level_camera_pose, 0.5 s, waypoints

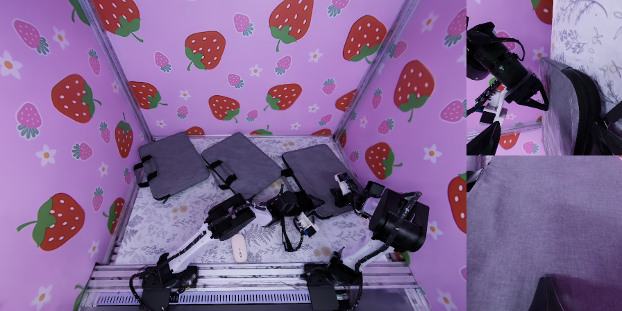R 469 834 469, -28 61 74, 93 -2 36, 0. L 357 812 375, 97 20 16, -19 98 -2, 92. Camera 879, -1 77 64, 100 1 0
R617708367472561574593498536000 L589703344597520516481598498092

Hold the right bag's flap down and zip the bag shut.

R617712365473564571593500536000 L590704339596521516479598495093
